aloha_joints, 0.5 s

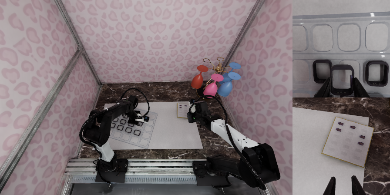R joints 16 72 42 -24 2 3, 316 -222 108, 57 12 -81, 21 -98 0, 27. L joints -19 100 63 -47 19 86, 283 149 49, -4 -33 -94, -96 27 -5, 37. Camera -117 36 887, 60 6 -79, 4 -100 -5
[-0.328, 1.751, 1.094, -0.827, 0.325, 1.508, 0.39, 0.273, 1.260, 0.737, -0.414, 0.039, 0.056, 0.28]

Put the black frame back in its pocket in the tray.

[-0.330, 1.731, 1.070, -0.821, 0.337, 1.510, 0.00, 0.273, 1.260, 0.737, -0.414, 0.039, 0.056, 0.31]
